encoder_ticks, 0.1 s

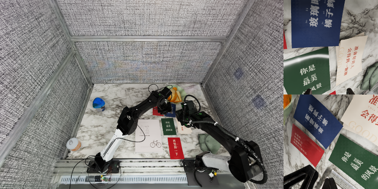R joints 20 72 47 -32 0 89, 298 -198 123, 52 18 -84, -78 -31 -55, 0. L joints -46 141 131 -59 23 -50, 341 -146 98, -4 -52 -85, 0 -86 52, 40. Camera -128 68 889, 64 -1 -77, -1 -100 0
2280,2862,2585,1681,2046,3055,0,1529,3652,3543,1381,2312,1481,40

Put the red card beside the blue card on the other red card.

2296,2933,2506,1950,2050,3016,0,1559,3635,3537,1333,2210,1530,40
